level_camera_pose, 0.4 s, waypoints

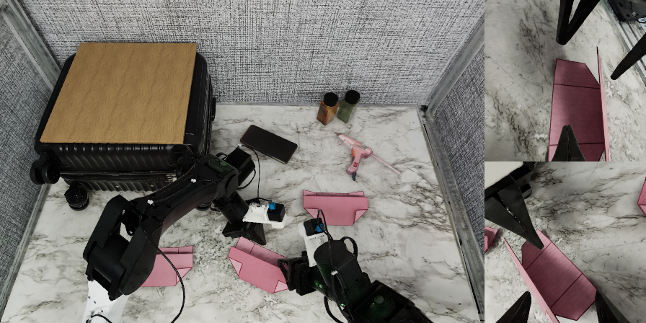R 106 777 226, -47 69 55, 88 34 33, 63. L 33 796 278, 56 70 -44, -37 -26 -89, 0. Camera 862, -1 85 53, 100 1 0
R526694307453569555588534533063 L508699320556570456463474411000

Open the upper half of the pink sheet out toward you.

R526695306454569556589533531064 L508704320550571451452475416000
